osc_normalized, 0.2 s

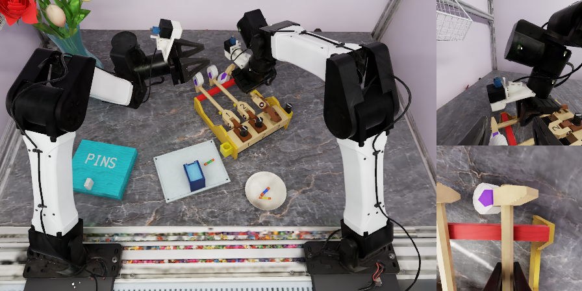R 458 -93 61, 27 17 -95, 57 -82 1, 10. L 462 28 178, 26 -96 6, -97 -26 0, 47. Camera -120 2 709, 51 -2 -86, -1 -100 1

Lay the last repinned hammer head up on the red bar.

[-0.009, 0.003, 0.046, 0.114, 0.082, -0.041, 1.00, 0.000, 0.000, 0.000, 0.000, 0.000, 0.000, -0.05]
